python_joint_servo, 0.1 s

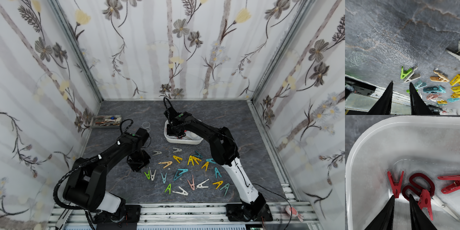R joints 40 141 120 -50 2 37, 431 46 27, 28 17 -94, 7 -98 -16, 29. L joints -20 85 52 -62 10 -62, 195 206 63, -13 -11 -99, 65 -76 0, 31. Camera -127 56 891, 64 -1 -77, -1 -100 0
right.servo_j([0.691, 2.460, 2.100, -0.871, 0.039, 0.639])
right.gripper.move(0.029)
left.servo_j([-0.354, 1.478, 0.916, -1.082, 0.172, -1.084])
left.gripper.move(0.031)

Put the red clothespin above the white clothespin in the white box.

right.servo_j([0.687, 2.438, 2.079, -0.852, 0.033, 0.630])
right.gripper.move(0.030)
left.gripper.move(0.030)
